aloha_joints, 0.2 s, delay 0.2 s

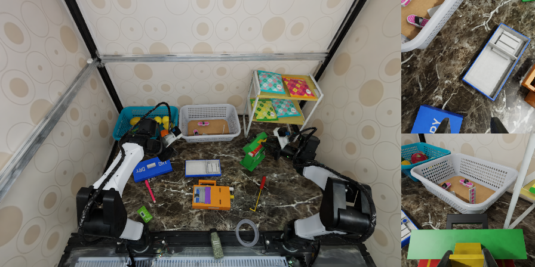R joints -12 85 42 18 -54 -22, 394 -251 187, 69 68 -26, 70 -71 1, 28. L joints -7 83 69 -47 28 40, 341 186 189, 37 -51 -78, -81 -59 1, 37. Camera -122 65 875, 64 0 -77, 0 -100 0
[-0.117, 1.446, 1.204, -0.821, 0.485, 0.706, 0.39, -0.205, 1.478, 0.731, 0.311, -0.946, -0.385, 0.30]

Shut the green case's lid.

[-0.117, 1.446, 1.204, -0.821, 0.485, 0.706, 0.40, -0.204, 1.491, 0.725, 0.302, -0.942, -0.397, 0.42]
